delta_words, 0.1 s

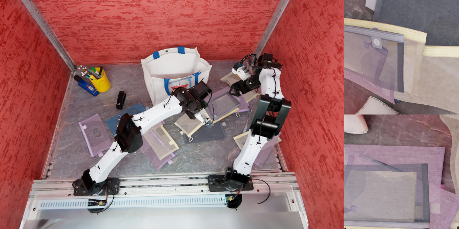R 333 798 566, -30 91 28, 85 12 52, 91. L 136 818 449, 39 89 25, -75 46 -47, 3. Camera 934, -1 88 47, 100 1 0

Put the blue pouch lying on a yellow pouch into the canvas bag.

R right 2 down 49 away 15 tipaway 2 open 1 L right 10 down 55 away 24 cw 1 tipright 1 close 1
